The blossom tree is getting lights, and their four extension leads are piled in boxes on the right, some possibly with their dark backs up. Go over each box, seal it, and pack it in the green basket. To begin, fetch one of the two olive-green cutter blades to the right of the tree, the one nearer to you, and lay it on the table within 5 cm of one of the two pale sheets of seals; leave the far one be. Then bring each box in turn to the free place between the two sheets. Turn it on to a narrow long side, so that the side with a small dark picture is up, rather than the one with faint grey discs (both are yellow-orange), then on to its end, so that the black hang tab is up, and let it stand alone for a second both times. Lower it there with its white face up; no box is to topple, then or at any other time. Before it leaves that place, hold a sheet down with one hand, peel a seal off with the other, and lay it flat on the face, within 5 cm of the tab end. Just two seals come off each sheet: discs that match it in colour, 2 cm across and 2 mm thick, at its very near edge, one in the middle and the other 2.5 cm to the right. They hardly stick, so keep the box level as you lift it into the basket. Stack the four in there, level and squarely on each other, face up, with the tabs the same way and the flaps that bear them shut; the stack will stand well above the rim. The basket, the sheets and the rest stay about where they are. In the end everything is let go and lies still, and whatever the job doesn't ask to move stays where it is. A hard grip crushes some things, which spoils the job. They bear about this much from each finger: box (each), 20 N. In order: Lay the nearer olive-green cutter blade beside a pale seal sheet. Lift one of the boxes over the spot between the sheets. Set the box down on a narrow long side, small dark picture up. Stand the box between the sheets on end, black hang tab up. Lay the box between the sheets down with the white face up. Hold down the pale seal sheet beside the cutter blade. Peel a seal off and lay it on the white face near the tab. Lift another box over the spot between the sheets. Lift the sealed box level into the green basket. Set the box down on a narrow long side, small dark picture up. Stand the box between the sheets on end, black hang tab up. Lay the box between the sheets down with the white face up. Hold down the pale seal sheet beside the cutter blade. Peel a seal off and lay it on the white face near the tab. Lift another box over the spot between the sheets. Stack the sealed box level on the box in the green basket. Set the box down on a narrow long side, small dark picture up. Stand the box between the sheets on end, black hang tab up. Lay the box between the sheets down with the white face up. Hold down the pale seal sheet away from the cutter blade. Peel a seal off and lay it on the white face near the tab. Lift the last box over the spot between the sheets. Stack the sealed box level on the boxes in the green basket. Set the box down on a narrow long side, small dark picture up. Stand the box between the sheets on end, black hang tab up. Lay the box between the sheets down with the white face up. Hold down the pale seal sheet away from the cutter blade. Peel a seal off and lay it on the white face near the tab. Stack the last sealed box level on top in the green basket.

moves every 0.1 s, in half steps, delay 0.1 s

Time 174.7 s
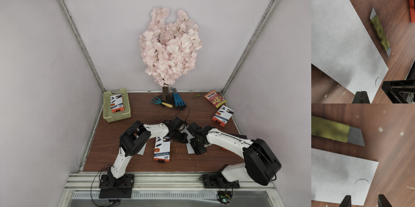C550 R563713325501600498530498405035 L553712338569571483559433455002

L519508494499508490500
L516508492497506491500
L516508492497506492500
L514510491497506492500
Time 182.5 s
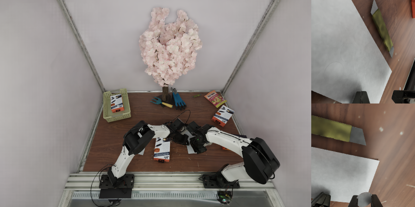C550 R563712325502600497530497405018 L556717336571567478554429455001

R497482503 L504452505506498492500
R500490500 L506448504505498490500
R501498496 L508442506507498489500
L508442506507500489500
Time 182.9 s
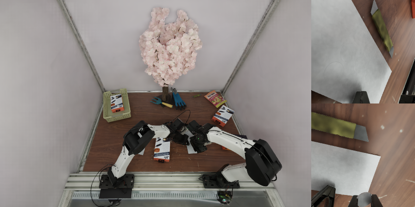C550 R563709326501600498530498405018 L556717336571567478554429455001

L508440506507500489500
L508440506506500487500
L508440506506500487500
L508440506506500487500
L508440506506500487500
L508440506506500487500
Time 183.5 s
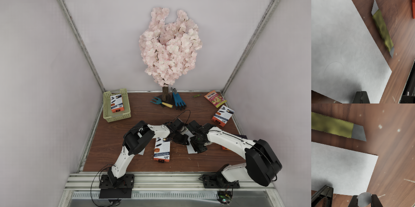C550 R563709325501600498530498405018 L555716336571568479555429455002

L508444506506500487500
L510454505504500488500
L507474502502500493500
L504492501
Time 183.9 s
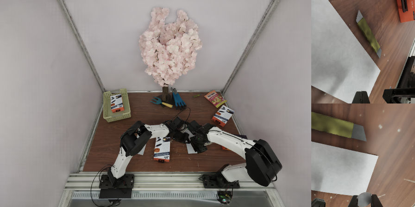C550 R563709325501600498530498405018 L556710337573565481552429453002

hold
hold
L504502499
L503502497
hold
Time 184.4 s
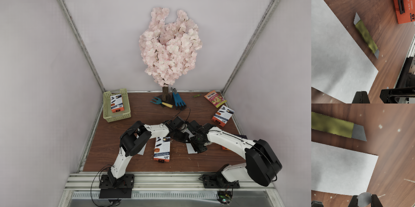C550 R562709325501600498530498405018 L556709337574565482551428453002

hold
hold
L500504500
L500504500
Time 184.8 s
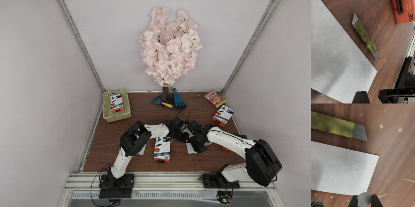C550 R562709326500600498530498405018 L557709337574564481551428453002

L500504500
L500504500
L500504500
L500504500
L500504500
hold
L500504500
L500504500
L494496502
L488488502499498504500
L478474503498494507500
L468458506499490509500
L456434514500482506500
L446416522503476503500
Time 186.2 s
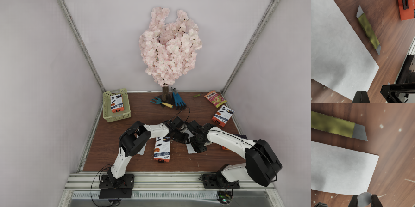C550 R562709326500600498530498405018 L554708336572567480554428456002

R491492499500496500500 L437412525505470503500
R480482498500492500500 L430420525503466503500
R465464495500484500500 L423434523504466505500
R449450494500480500500 L419444523504466507500
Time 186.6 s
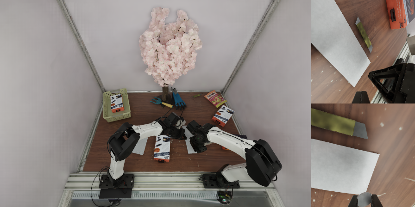C550 R561708326500600499532499405018 L547696338574566489558428462002

R441446488499476498500 L415456522509472508500
R442450483496476495500 L410466521513476506500
R440464478494476494500 L404478517515482508500
R438474478493478492500 L401486512518486511500
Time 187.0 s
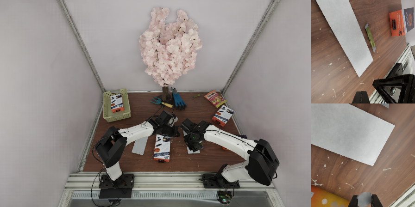C550 R550699325497600502546503411018 L535689341574567500564430468002

R434490478493476492500 L401488507523490511500
R428498480495478491500 L400488504525492511500
R424504481496478493500 L400490497525492511500
R421504484498478494500 L399490495525494513500
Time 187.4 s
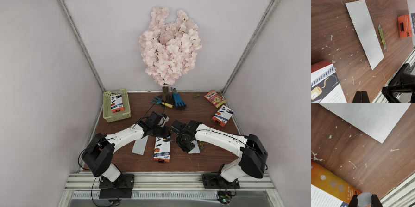C550 R537697322499600500560500420018 L520688341571569509568434467002

R419504485499478496500 L403492492523494513500
R419506485499476496500 L401494488524494515500
R419506485498476494500 L401498482522494516500
R419508485498474494500 L402498478523494518500
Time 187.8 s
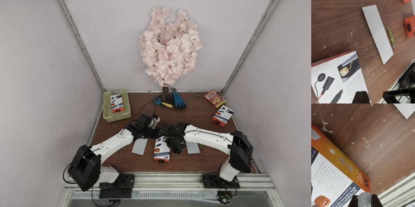C550 R523697320499600500570501428018 L506686339569570518571440464002

R428514486498474494500 L403500475521494518500
R439520487498476494500 L407502474519496519500
R465520489497484492500 L428506480515496518500
R479520492498488494500 L438508478512498517500
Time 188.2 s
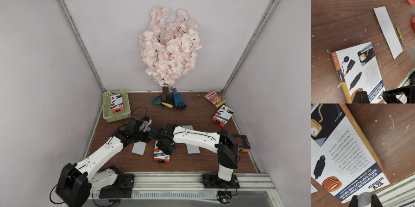C550 R511698318499600500578501438018 L493684336565571527575447461002

R487520494498492494500 L444510478510498518500
R488520496498494494500 L442510479509496516500
R485522494499494496500 L449508481509496514500
R486518496 L462510487506498513500
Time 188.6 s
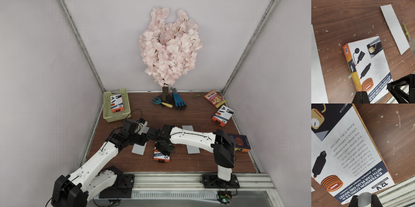C550 R509700318500600499580499440018 L486684333561573531578452459002

R489514497 L467510490506498513500
R491514499 L470510491506498511500
R491514499 L467508490506496511500
R493516498 L467506490508496510500
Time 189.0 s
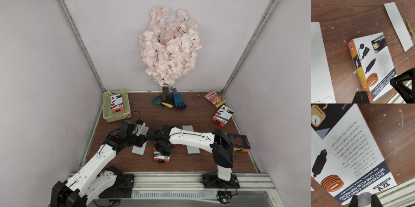C550 R509700318500600499581500441018 L483684332559574532579455458002

R493516498 L469506489506496511500
R495514497 L474508492505496509500
R495506497 L477508493505498509500
L477510495505498509500
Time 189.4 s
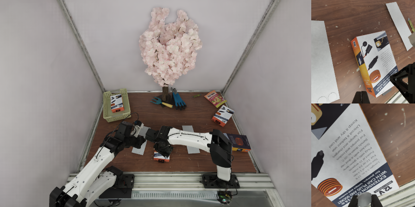C550 R508702317501600498581498442018 L481684330558574534580457458002

L480508496504498507500
L482508497503496508500
L485506499503496508500
L487506498502498506500
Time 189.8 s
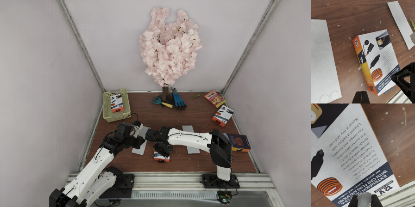C550 R508702317501600498581498442018 L480684330557575534580458458002

L487506500504498505500
L487504500504498505500
L489504499504498505500
L492504501
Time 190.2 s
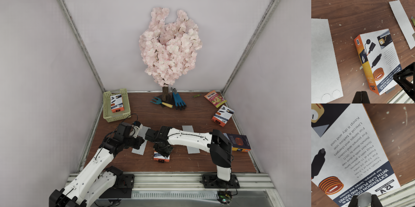C550 R508702317501600499582499442018 L479684330556575535581459458002

L496504499
hold
hold
hold
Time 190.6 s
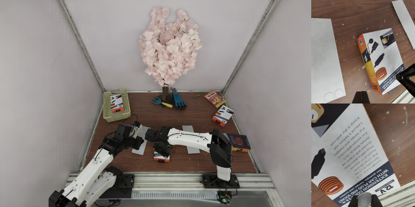C550 R508702317501600499582499442018 L478685330555576536582461458002

hold
R501506502
R501512502
R500520500
R502526499
R506528498
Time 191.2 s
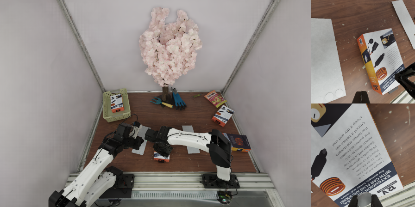C550 R507703317500600499582499442018 L478685330555576536582461458002

R508528497
R508522497
R508516497
R509514497
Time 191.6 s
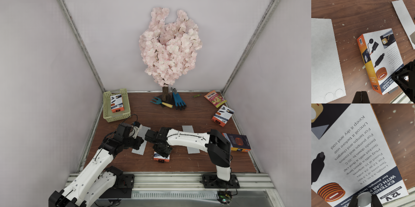C550 R507705318500600499582500442018 L478685330555576536582461458002

R509512497
R511512496499500496524
R509508497501500496524
R506504498501500497515
